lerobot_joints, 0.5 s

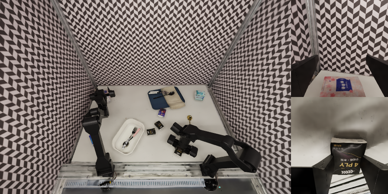R joints 43 81 38 -50 -10 74, 116 -154 18, -15 9 -98, -51 -86 1, 38. L joints 12 125 62 67 0 0, 563 422 160, 98 21 7, 21 -98 0, 79. Camera -110 67 878, 63 0 -78, -1 -100 -1
{"right_j1.pos": 43.0, "right_j2.pos": 81.3, "right_j3.pos": 38.2, "right_j4.pos": -50.0, "right_j5.pos": -9.6, "right_j6.pos": 73.6, "right_grip.pos": 44, "left_j1.pos": 11.7, "left_j2.pos": 125.3, "left_j3.pos": 61.7, "left_j4.pos": 67.3, "left_j5.pos": -0.4, "left_j6.pos": 0.2, "left_grip.pos": 91}

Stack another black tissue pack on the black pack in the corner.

{"right_j1.pos": 43.0, "right_j2.pos": 78.1, "right_j3.pos": 42.7, "right_j4.pos": -57.8, "right_j5.pos": -9.7, "right_j6.pos": 73.5, "right_grip.pos": 41, "left_j1.pos": 11.7, "left_j2.pos": 125.3, "left_j3.pos": 61.7, "left_j4.pos": 67.3, "left_j5.pos": -0.4, "left_j6.pos": 0.2, "left_grip.pos": 92}
